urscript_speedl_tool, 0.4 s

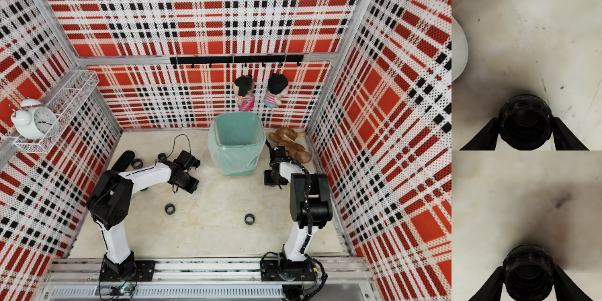R 216 871 508, 0 96 28, 100 0 1, 55. L -187 867 484, 13 96 24, 87 0 -50, 55. Camera 890, -1 78 63, 100 2 0

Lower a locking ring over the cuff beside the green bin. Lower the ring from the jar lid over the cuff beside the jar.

speedl(in_tool([-0.002, 0.000, 0.001, 0.00, 0.00, 0.00]), a=5) # right
rq_move(200) # right
speedl(in_tool([-0.003, -0.001, 0.000, 0.01, 0.00, 0.00]), a=5) # left
rq_move(201) # left
